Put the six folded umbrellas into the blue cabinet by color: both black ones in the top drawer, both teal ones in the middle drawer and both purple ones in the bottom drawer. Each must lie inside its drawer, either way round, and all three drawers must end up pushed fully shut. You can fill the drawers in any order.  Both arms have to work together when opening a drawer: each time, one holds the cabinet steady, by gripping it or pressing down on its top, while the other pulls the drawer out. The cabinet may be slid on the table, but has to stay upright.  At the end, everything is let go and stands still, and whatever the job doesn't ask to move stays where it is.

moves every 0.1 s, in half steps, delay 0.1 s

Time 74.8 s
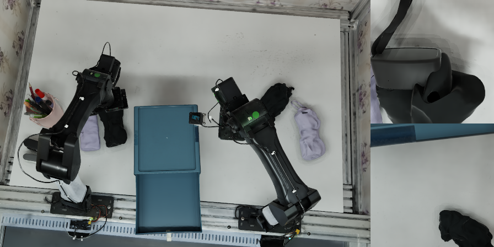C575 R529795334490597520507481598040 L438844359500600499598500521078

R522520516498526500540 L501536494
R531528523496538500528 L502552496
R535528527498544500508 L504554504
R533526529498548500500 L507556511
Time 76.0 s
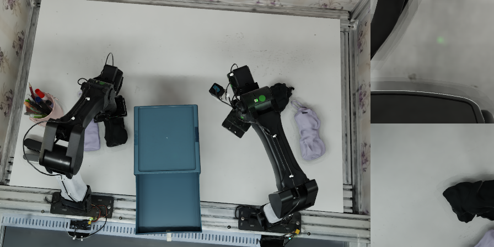C575 R543808344501599515561487578087 L438860357500600498598501521058

R533536531496548500500 L504502504502500500460
R533534529496548502500 L504476504500500500460
R533532529496548502500 L502450502500500500460
R533530529496548502500 L502422502
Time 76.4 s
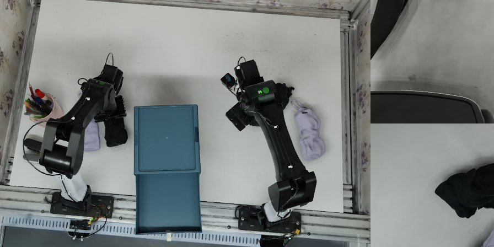C575 R548814348504599512578489562087 L438860357499600498598501521055

R533528529496548502500 L504396500
R524520520498536500500 L504408498
R522516520498534500500 L501398490
R522512522498534502500 L500396482
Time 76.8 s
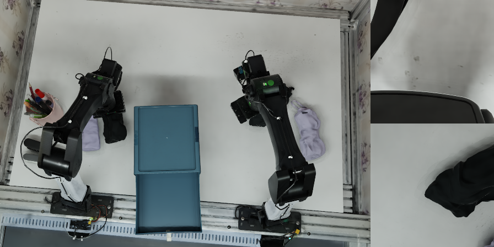C575 R553818352506599509590491542087 L438850358499600498598501522055

R522512520498530502500 L500404482
R527512525498534502500 L501400486504516500490
R527512527500538502500 L501400486506532501490
R530514533500544504500 L501396488508548503490
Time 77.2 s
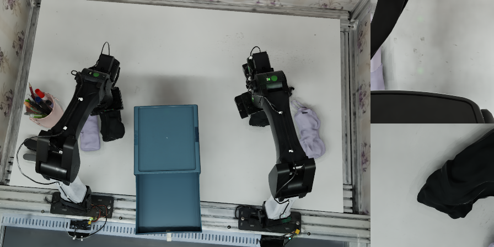C575 R557821354506600506595492529087 L437840358499600498598502520055

R532518533498548504500 L503392490510556503490
R532518533500548504500 L503390488510560503490
R532518533501548506500 L501392486512562503490
R532520533501548506500 L500394484512562503490
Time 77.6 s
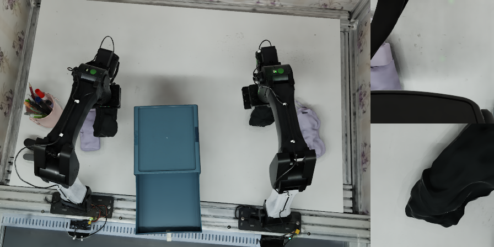C575 R562825358507600503600493506087 L438828359497600502600503498055

R530520535501548506500 L500394484514562503490
R528524535501548506500 L503392486518562502490
R528526533501548508500 L503394486522560502490
R528530533501550508500 L502396482524560500490
